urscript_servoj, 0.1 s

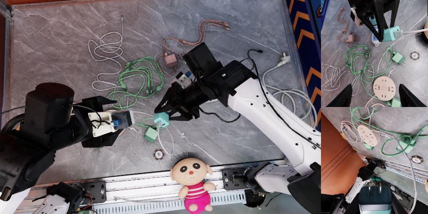R joints 30 98 76 -55 -52 59, 229 -14 180, -27 75 -60, -47 -65 -60, 39. L joints -29 67 71 -60 22 53, 221 111 250, 28 -57 -77, -96 -12 -26, 70. Camera 139 5 768, 18 -2 -98, -9 -100 0
servoj([0.5268, 1.7027, 1.3200, -0.9587, -0.9162, 1.0300]) # right
rq_move(148) # right
servoj([-0.4997, 1.1721, 1.2314, -1.0409, 0.3821, 0.9264]) # left
rq_move(67) # left

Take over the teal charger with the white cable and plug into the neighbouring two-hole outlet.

servoj([0.5095, 1.5828, 1.2095, -0.6756, -0.9961, 1.4115]) # right
rq_move(255) # right
servoj([-0.6630, 0.9530, 1.0508, -0.7518, 0.2391, 0.7464]) # left
rq_move(63) # left
